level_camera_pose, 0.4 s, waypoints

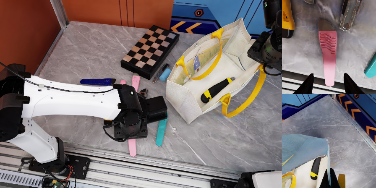R 368 406 398, 39 79 48, 73 5 -68, 4. L -35 628 257, -3 99 13, 100 1 10, 53. Camera 687, 0 83 56, 100 0 0
R592602349539579548573505432004 L491657314497599513600501510053

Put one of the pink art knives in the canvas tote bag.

R592601349539579548573505432000 L491668317497599513599501510047
